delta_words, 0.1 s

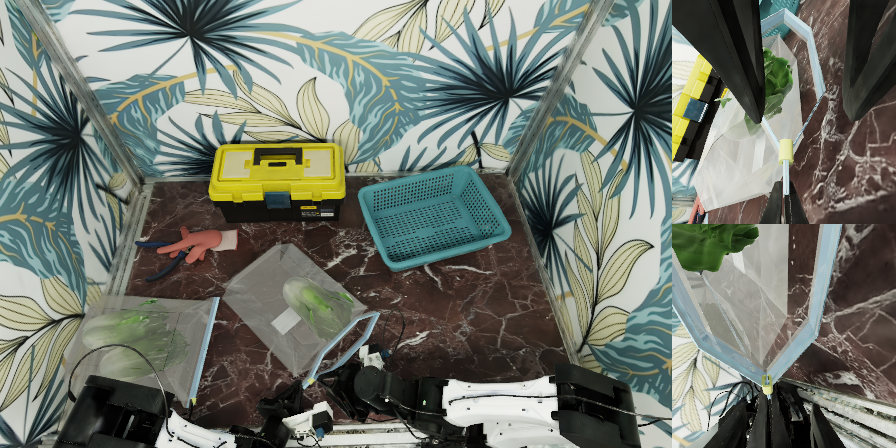R -13 900 201, -76 59 28, 43 78 -46, 43. L -75 922 206, 35 31 89, 42 80 -44, 3. Camera 996, 0 83 56, 100 -1 0

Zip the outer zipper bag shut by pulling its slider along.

R right 0 open 1 L down 1 tipaway 0 close 3
